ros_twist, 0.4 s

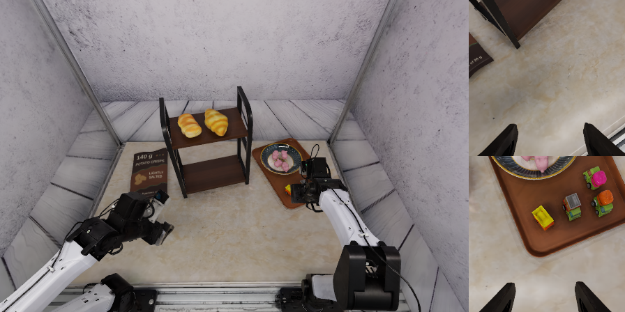R 324 -313 143, 46 -1 -89, -2 -100 0, 60. L 200 183 178, 49 -31 -81, -53 -85 0, 66. Camera -130 -59 886, 66 0 -75, -1 -100 -1

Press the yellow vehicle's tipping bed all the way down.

finished: true
